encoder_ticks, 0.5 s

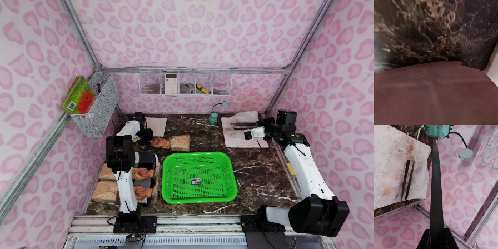R joints -7 75 72 -32 -12 -112, 396 -316 276, 81 11 -58, 52 31 79, 15. L joints 4 126 99 -53 13 -83, 462 291 32, 17 -21 -96, 98 -6 18, 54. Camera -119 52 889, 65 0 -76, -1 -100 -1
1968,2902,2863,1680,1910,769,15,2088,3483,3173,1445,2193,1104,54

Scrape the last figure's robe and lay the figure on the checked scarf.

2075,2902,2864,1690,1953,774,0,2061,3455,3192,1410,2123,1084,13
